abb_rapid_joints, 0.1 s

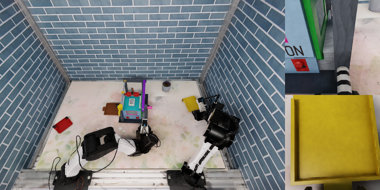R joints -32 110 55 1 -33 -36, 407 -460 25, 70 18 -69, 25 -97 -1, 50. L joints -70 132 67 28 -64 -33, 304 -86 30, 96 -2 -26, -3 -100 -3, 34. Camera -120 -86 875, 63 1 -78, 0 -100 -2
T_ROB_R: MoveAbsJ [-32.1,110.0,54.9,1.0,-32.7,-36.4], vmax, fine, tool0;
T_ROB_R: g_MoveTo 49.8;
T_ROB_L: MoveAbsJ [-70.1,131.9,67.1,27.7,-64.0,-32.6], vmax, fine, tool0;
T_ROB_L: g_MoveTo 34.3;

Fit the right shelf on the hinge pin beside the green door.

T_ROB_R: MoveAbsJ [-32.5,111.9,55.0,3.5,-34.4,-37.7], vmax, fine, tool0;
T_ROB_R: g_MoveTo 50.5;
T_ROB_L: MoveAbsJ [-69.2,132.3,68.1,30.3,-62.3,-30.9], vmax, fine, tool0;
T_ROB_L: g_MoveTo 34.0;
